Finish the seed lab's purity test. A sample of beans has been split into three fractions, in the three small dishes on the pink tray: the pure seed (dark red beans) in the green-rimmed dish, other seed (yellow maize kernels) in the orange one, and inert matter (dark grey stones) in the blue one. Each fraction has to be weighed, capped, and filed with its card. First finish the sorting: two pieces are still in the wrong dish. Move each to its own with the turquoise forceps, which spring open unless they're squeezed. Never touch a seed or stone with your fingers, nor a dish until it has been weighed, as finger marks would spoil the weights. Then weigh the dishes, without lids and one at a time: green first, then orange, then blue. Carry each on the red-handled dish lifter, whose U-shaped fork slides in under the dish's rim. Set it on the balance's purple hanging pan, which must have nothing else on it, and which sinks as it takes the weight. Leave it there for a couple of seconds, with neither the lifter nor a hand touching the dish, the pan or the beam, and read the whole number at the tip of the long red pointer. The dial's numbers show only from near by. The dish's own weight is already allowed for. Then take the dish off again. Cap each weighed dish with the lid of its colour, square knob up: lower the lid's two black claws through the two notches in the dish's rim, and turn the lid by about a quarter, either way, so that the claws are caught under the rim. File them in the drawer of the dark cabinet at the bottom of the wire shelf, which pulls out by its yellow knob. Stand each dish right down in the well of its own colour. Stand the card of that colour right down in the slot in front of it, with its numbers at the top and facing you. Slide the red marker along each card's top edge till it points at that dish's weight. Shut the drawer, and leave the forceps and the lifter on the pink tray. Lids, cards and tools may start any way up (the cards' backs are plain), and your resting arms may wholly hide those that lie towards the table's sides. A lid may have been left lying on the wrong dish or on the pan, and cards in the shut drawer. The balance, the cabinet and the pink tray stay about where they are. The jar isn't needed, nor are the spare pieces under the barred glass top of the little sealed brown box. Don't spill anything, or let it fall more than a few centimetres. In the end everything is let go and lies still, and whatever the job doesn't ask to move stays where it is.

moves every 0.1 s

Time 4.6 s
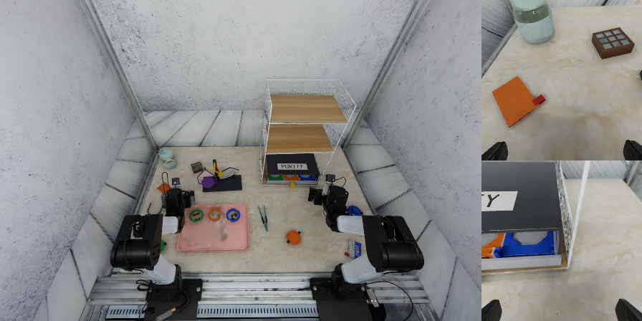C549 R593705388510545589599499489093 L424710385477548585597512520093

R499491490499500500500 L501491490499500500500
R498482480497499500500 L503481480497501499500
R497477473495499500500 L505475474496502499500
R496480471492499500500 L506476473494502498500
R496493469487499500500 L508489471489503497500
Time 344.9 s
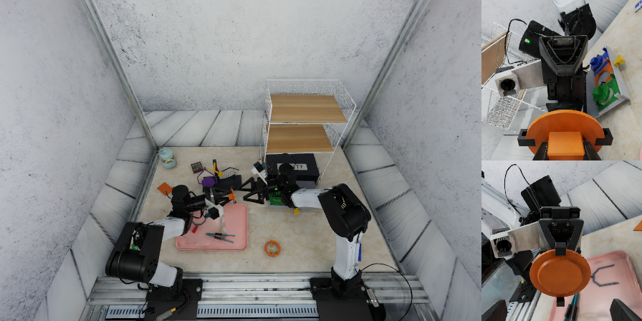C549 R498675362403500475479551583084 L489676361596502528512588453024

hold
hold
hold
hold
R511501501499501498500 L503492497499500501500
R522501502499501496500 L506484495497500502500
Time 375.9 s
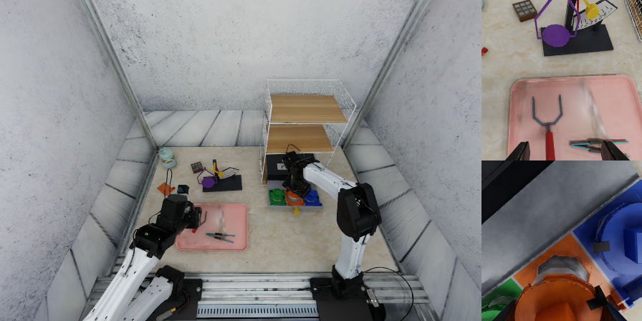C549 R562707384514597520576503435064 L450679345512572568599491491057

R501503502 L458513474471502506500
R501503501 L454511475472502506500
R501503500 L453510476473503505500
L454518476476504504500
L455526478479505504500
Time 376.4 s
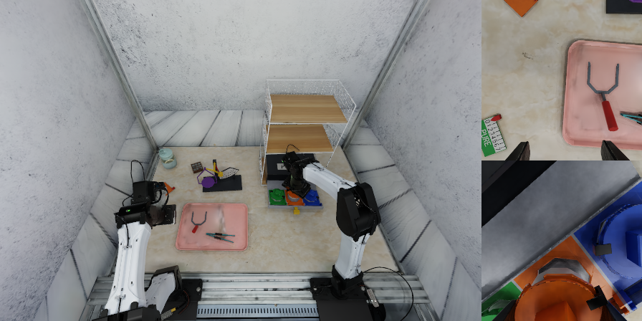C549 R562708384514597520575503434064 L425683341498591541600499507057

L476521481486508502500
L495511487493509500500
L509504491497510499500
L511503492498507497500
L510503492498505497500
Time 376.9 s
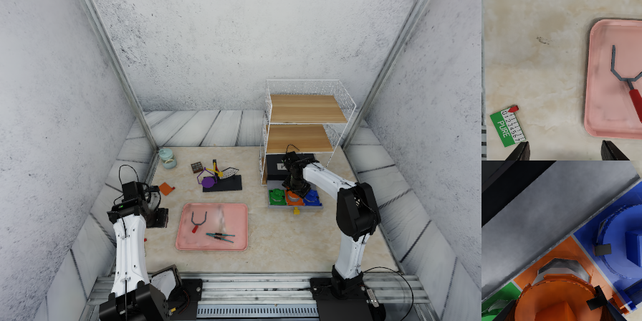C549 R563708384514597520575503434064 L419687339497594534600502503057

L510503492498504497500
L508503493498503497500
L506503494498502498500
L504503496
L502502498
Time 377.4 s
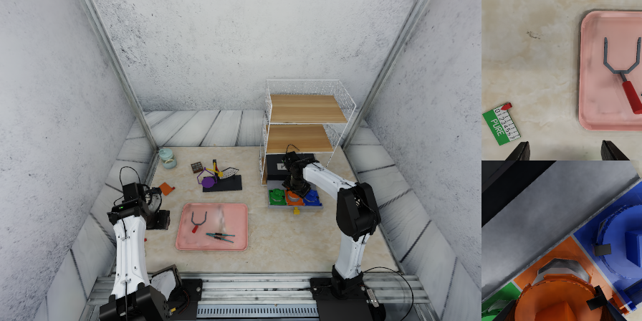C549 R563708384514597520575503434064 L421687337500595532600500500057

hold
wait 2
R500504499
R500508499498500499490
R500507500
R500506501498500499490
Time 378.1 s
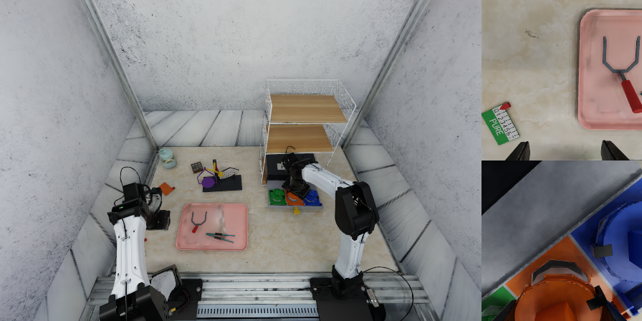C549 R563711384515597518575500434064 L421687337501595532600500499057

R499504501
R499503501499500500490
R500504501
R500506500498500499490
R500506500
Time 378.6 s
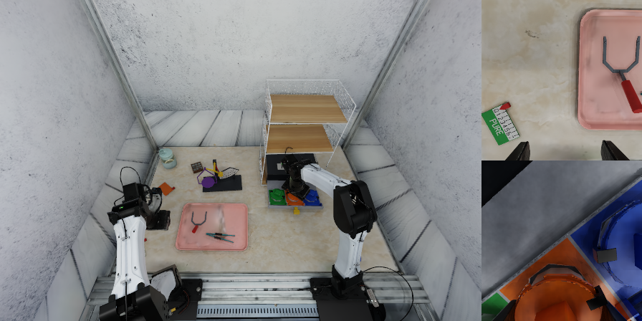C549 R563713384516597516575498434064 L421687337501595532600500499057

R499505499
hold
hold
hold
R499501499499500500514
R499501499499500500512
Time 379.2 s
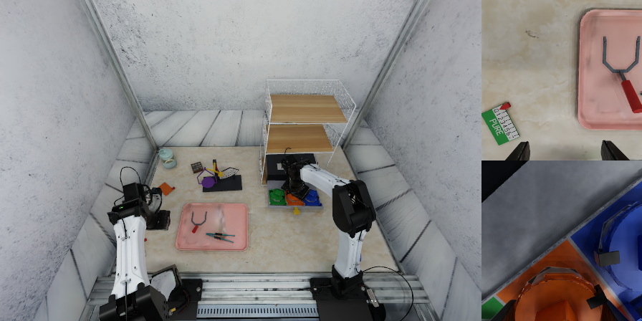C549 R563714384516597515575498434071 L421687337501595532600500499057

R499501500499500500508
hold
R499497501
R499496501
R499496502
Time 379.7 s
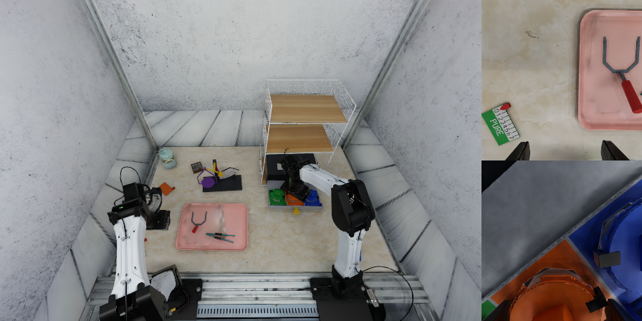C549 R563714383517598514575496434075 L421687337501595532600500499057

R499497502
R499497501
hold
R499491499
R498483498
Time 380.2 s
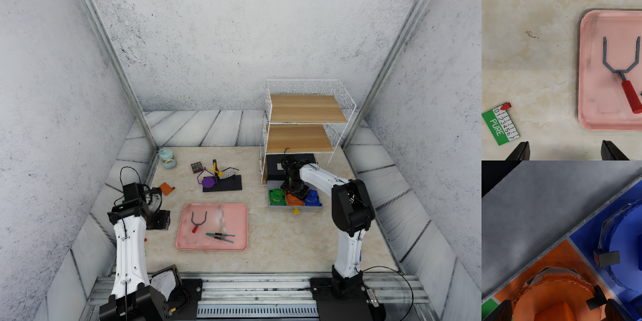C549 R563713384517598514575496434075 L421687337500595532600500500057

R497475497501500501518
R497470496501500501518
R502457482501504500510
R507445470501507500500
R518446453501514500500
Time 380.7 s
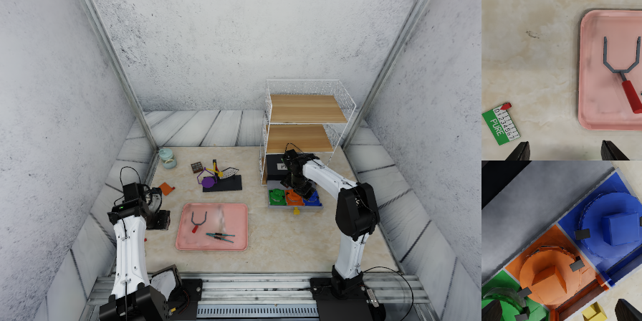C549 R564701380517598514572497431092 L421687337500595532600500500057

R528454442501520500500
R537472434499526499500
R542486430497530498500
R546495433497534497500
R548498435498536497500
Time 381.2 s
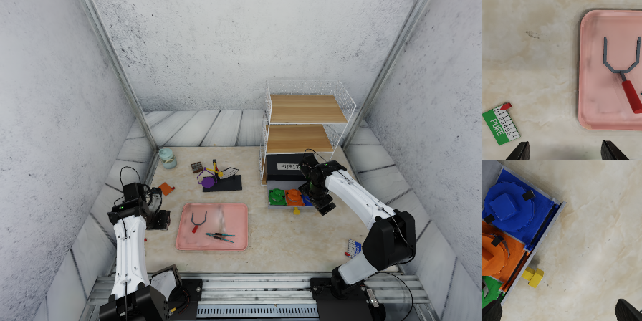C549 R577690356520598509546499411092 L421687337500595532600500500057

R550501437499538497500
R551503438500538497500
R552508441499537497500
R553511443499536497500
R553518449498533497500
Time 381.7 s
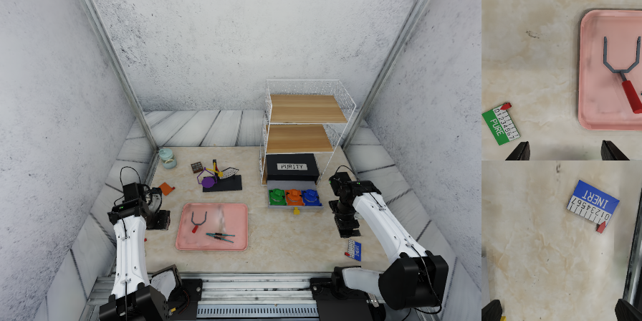C549 R598691334523597499496500400092 L421687337500595532600500500057

R552523453498530497500
R548534466498524497500
R545543479500520497500
R532553495501512497500
R523558506502507497500
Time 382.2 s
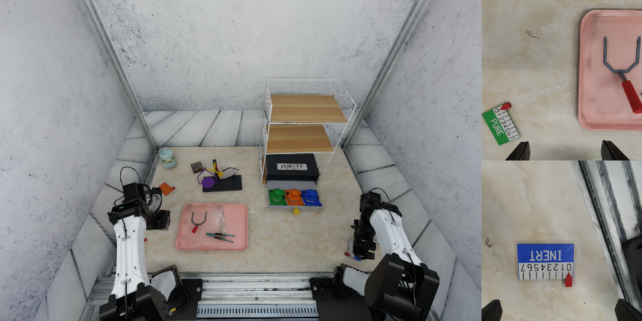C549 R615707319520597485460495409092 L421687337500595532600500500057

R513541512503501497500
R510521512505499496500
R508505511506499496500
R505503504503499497500
R503502500
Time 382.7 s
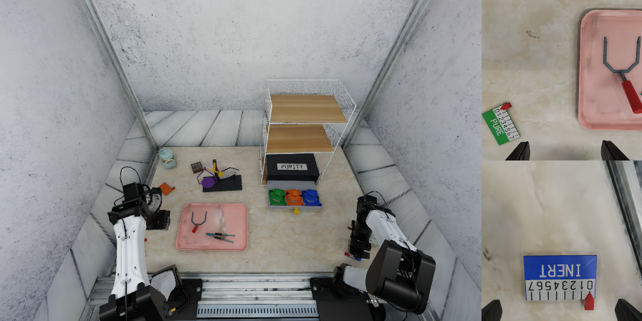C549 R617714323522597489459499409092 L421687337500595532600500500057

R502502498
R502502497
R501502497
R501501498
hold
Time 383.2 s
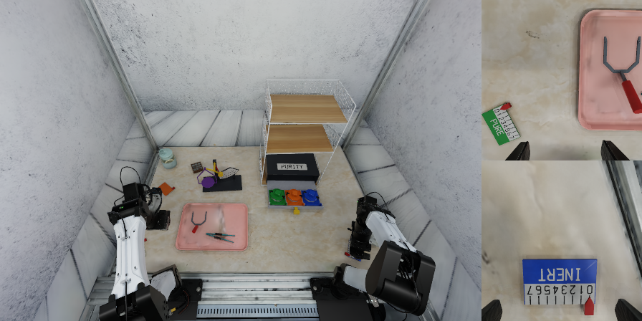C549 R617715322523597489460499409092 L421687337500595532600500500057

hold
hold
R503506498
R505511497
R507514497
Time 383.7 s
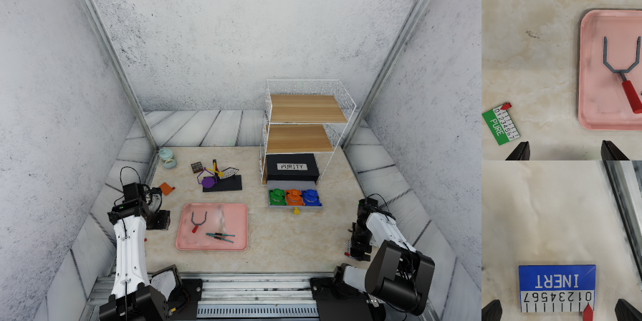C549 R618717321523597488459499409092 L421687337500595532600500500057

R507513499
R506510501
R504509502
R502509503
R500511502
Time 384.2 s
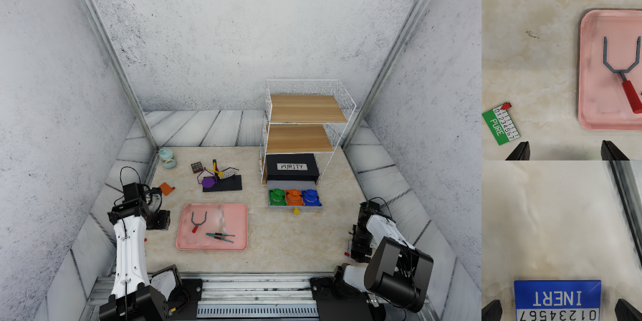C549 R620720321523597489459499409092 L421687337500595532600500500057

R500510502
R500509502
R500506502
R500504502
R500503501500499500495
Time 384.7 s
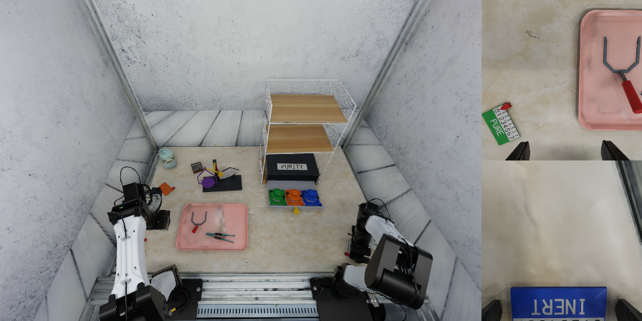C549 R620722321524597489459500409092 L421687337500595532600500500057

R499502501499499501495
R499502500499499501494
hold
hold
hold
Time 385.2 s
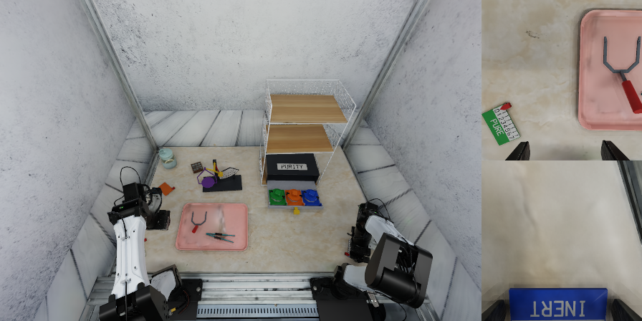C549 R620723321523597489460499408086 L421687337500595532600500500057

hold
hold
R500500501500500500495
R500500501500500500495
R500500501500500500490
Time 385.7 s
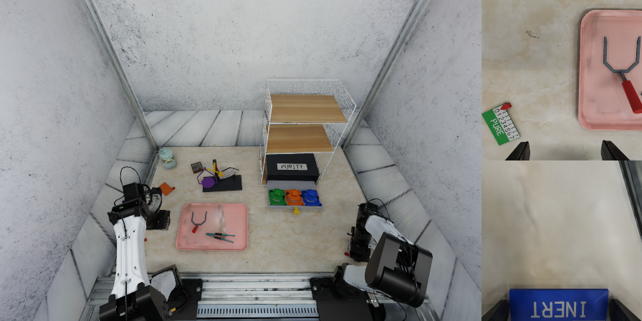C549 R620723321523597489460499408080 L421687337500595532600500500057

R500500500500500500490
R500500500500500500490
R500499499500500500490
R500499499500500500495
R500499500500500500495
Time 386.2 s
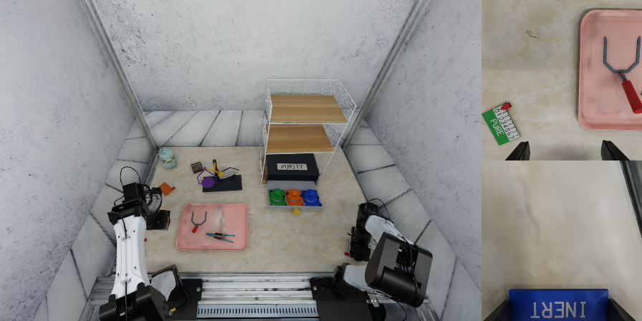C549 R620723321524597489460499408075 L421687337500595532600500500057

R499500500500500500495
R499500500500500500505
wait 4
R500495499 L518485499503498495537
R500490499 L535469497506497489537
R495478500499500502500 L557465495510494480519
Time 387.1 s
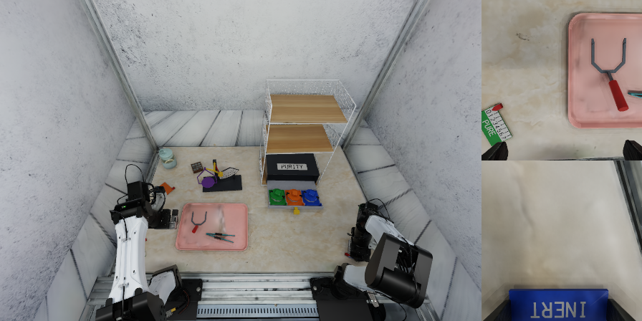C549 R620722320523597488460498408075 L427683337504594535600496498093

R492467504500499503500 L570468493513490472500
R475461507498497509500 L579481490511488463500
R457462507495495516500 L580489491508486457500
R438466505492493525500 L574493495506485455500
R429469502490493531500 L569489501506485454500
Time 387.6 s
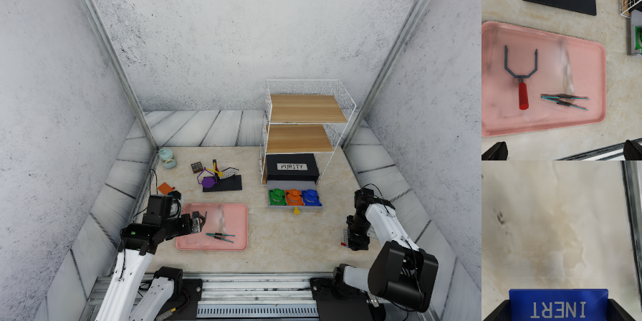C549 R609707327512599489471493405075 L457678332537578550590457500093

R423471501488493537500 L561487506505486456500
R420471501488492541500 L556483509505487458500
R419470502490491545500 L551480511505488462500
R417469503492490548500 L547478512505489464500
R416467505496489550500 L542477514505489466500
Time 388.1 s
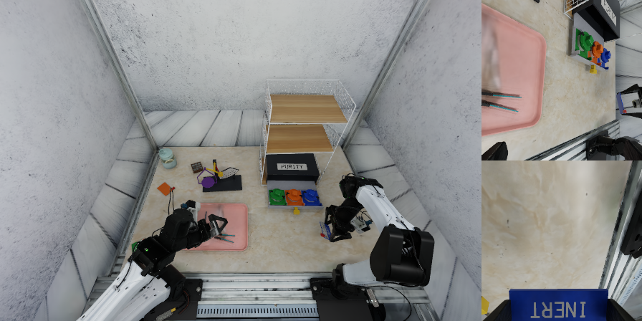C549 R582698332469592478493475404075 L479679329564556552564423504093

R416465507498489551500 L540477514505490467500
R416464509501490551500 L538475513506491469500
R417462512503492551500 L537474512506492471500
R417460514505495550500 L535474513505493473500
R418459517506497548500 L533476513504494474500
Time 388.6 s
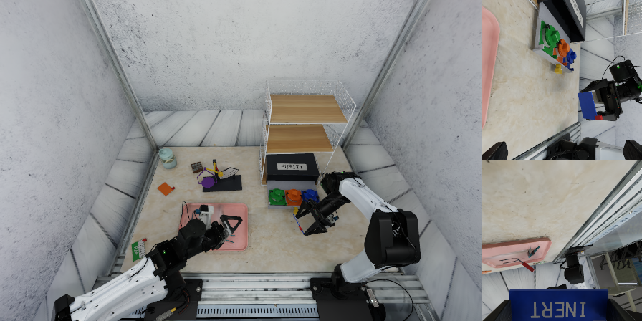C549 R552689335429563470522479405075 L495678330575537555540409506093

R426461520507500543500 L532476512504495475500
R434463522507502538500 L531475509505496476500
R447467521505504530500 L532474508505497477500
R456472519503504525500 L531473508505497478500
R464476515501503520500 L533474512505498479500
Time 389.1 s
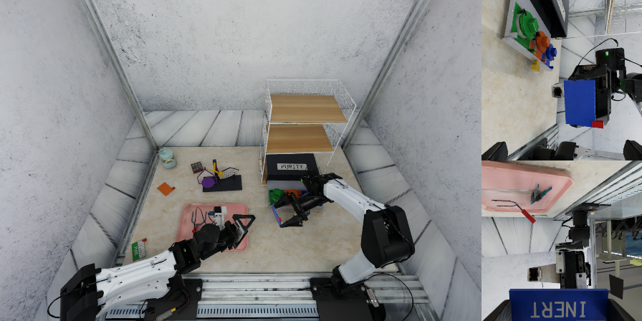C549 R531681340412539473528495404075 L508678331580523555524403506093

R469477512501503517500 L534474515505498480500
R478479508501502514500 L523474512505498483500
R487482505501501511500 L512470507505498485500
R493485504501501509500 L504463505506498485500
R496488501500500508500 L502470504505498489500
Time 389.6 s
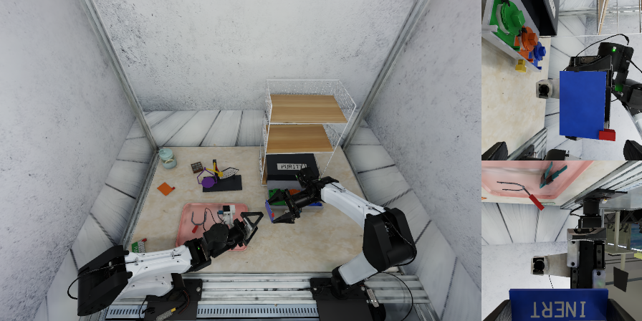C549 R525679343409532476525498403075 L515678334581516556515401506093

R497488499500499507500 L501477503504498492500
R497488498500499507500 L500481503503499494500
R498490498501499506500 L501484502502499495500
R498492498501499504500 L500487502502499496500
R499496499 L500491501
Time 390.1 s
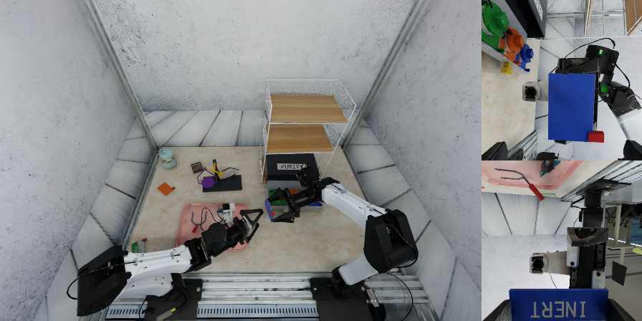C549 R524676343407527476525500403075 L516673335581509557509400503093

L500497501
hold
hold
hold
hold
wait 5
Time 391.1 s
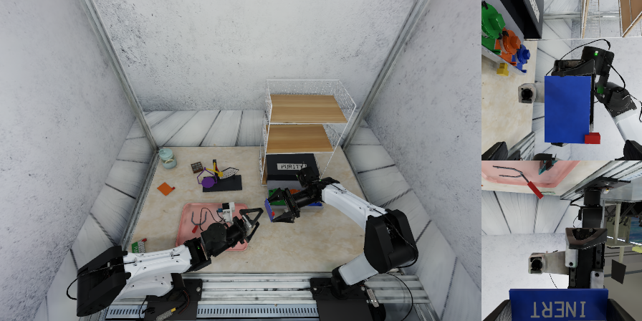C549 R524676342407527475526500403075 L515672335581508558508400502093

hold
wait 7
L507499502501500499500
L514498504503499497500
L517497507503499497500
L515493508503499496500
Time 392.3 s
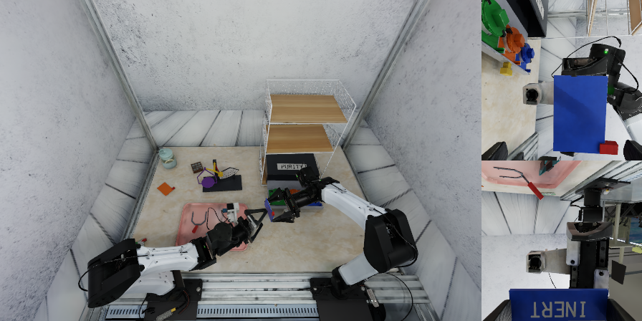C549 R524676343407527475526500403075 L520675336581510557510401503093

L511488509504499496500
L506488507504499496500
L505493506503499498500
L505496505
L506496506
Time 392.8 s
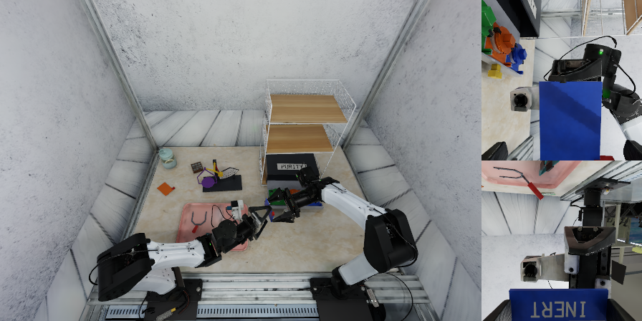C549 R524676343407527475526500403075 L524673338582507557508400502093

L506496507
L505497507
L503497506
L501498504
L500497502
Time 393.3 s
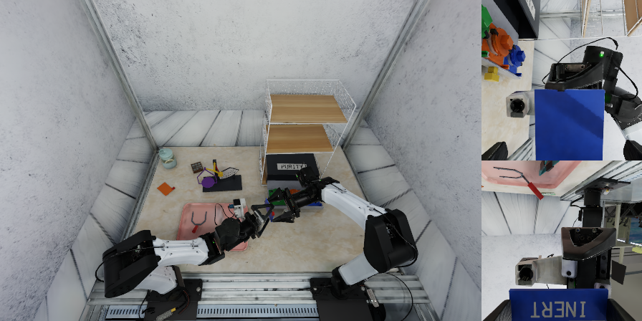C549 R524676343407527475526500403075 L526673340581507558507400501093

L499497502
L499498502
L499498502501500499495
L500498501501500499495
L500499500501500500490
L500500499501500500490
